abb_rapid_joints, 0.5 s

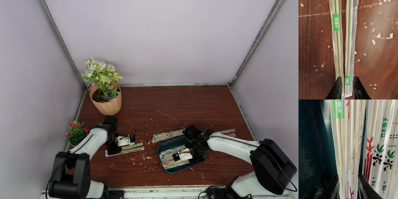R joints 37 87 44 -41 -8 -67, 179 -137 21, -7 15 -99, 97 24 -3, 27. L joints -7 82 46 -49 9 70, 229 247 48, 3 -17 -99, -98 -21 0, 18. Camera -102 75 896, 62 0 -78, -2 -100 -1
T_ROB_R: MoveAbsJ [36.8,87.3,44.4,-41.5,-8.2,-66.7], vmax, fine, tool0;
T_ROB_R: g_MoveTo 27.1;
T_ROB_L: MoveAbsJ [-6.9,82.1,46.1,-49.4,8.9,69.8], vmax, fine, tool0;
T_ROB_L: g_MoveTo 17.9;

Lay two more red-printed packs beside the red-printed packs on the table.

T_ROB_R: MoveAbsJ [36.9,86.7,44.3,-40.9,-8.1,-66.5], vmax, fine, tool0;
T_ROB_R: g_MoveTo 22.7;
T_ROB_L: g_MoveTo 17.0;
